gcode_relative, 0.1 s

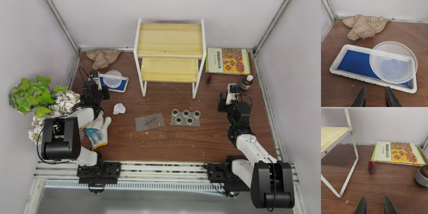R 336 -289 151, 96 9 -27, 9 -100 0, 24. L 408 330 102, 85 6 -52, 6 -100 -1, 27. Camera -146 -8 949, 46 3 -89, 2 -100 -2

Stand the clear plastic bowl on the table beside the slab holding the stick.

T1 G91 G1 X0.0 Y0.0 Z0.0 A0.0 B0.0 C0.0 S23.5
T2 G91 G1 X-0.2 Y0.1 Z-0.8 A0.0 B0.0 C0.0 S28.0
